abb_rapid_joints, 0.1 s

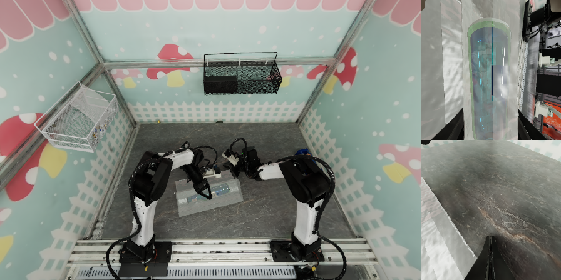R joints 23 118 54 23 -29 -21, 399 -43 13, 41 71 -58, 86 -51 -2, 0. L joints -28 122 79 -66 45 48, 228 54 35, -53 -53 -66, -70 -16 69, 54. Camera -58 45 796, 63 0 -77, -1 -100 0
T_ROB_R: MoveAbsJ [22.9,117.6,53.8,23.0,-29.3,-21.3], vmax, fine, tool0;
T_ROB_R: g_MoveTo 0.0;
T_ROB_L: MoveAbsJ [-27.8,122.3,79.2,-65.7,45.4,48.0], vmax, fine, tool0;
T_ROB_L: g_MoveTo 53.6;

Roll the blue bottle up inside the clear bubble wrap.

T_ROB_R: MoveAbsJ [24.6,107.9,41.6,26.9,-28.1,-20.4], vmax, fine, tool0;
T_ROB_L: MoveAbsJ [-27.8,122.4,79.2,-65.3,45.3,48.0], vmax, fine, tool0;
T_ROB_L: g_MoveTo 42.5;
